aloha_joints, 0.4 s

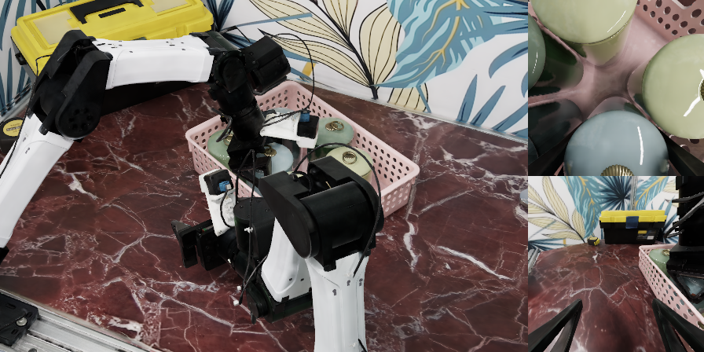R joints 51 102 22 68 -5 -2, 244 29 98, 53 82 -21, 84 -54 -1, 89. L joints -31 134 116 -57 17 45, 418 -4 62, 6 -37 -93, -98 -20 2, 79. Camera -595 -475 1060, 67 32 -67, 42 -91 -1
[-0.548, 2.336, 2.026, -0.989, 0.294, 0.782, 0.88, 0.888, 1.773, 0.384, 1.193, -0.096, -0.032, 1.00]

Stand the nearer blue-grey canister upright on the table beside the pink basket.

[-0.547, 2.340, 2.081, -1.030, 0.300, 0.784, 0.42, 0.888, 1.773, 0.384, 1.193, -0.096, -0.032, 1.00]
